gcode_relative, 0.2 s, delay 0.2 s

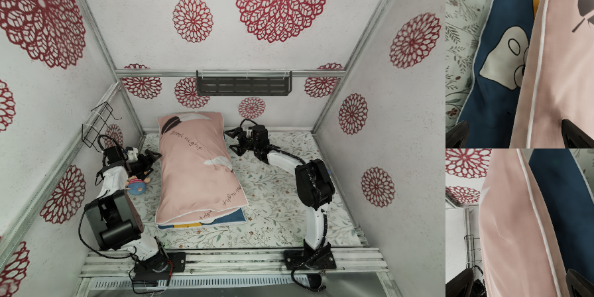R 507 9 193, 53 79 -29, -14 -26 -96, 92. L 385 371 169, 67 -46 -59, 29 -56 77, 92. Camera -135 61 882, 65 -2 -76, -2 -100 1

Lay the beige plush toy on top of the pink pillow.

T1 G91 G1 X-4.3 Y-18.7 Z3.2 A-0.1 B0.2 C0.0 S92.3
T2 G91 G1 X-15.9 Y13.9 Z-7.9 A7.9 B0.5 C-1.4 S92.4
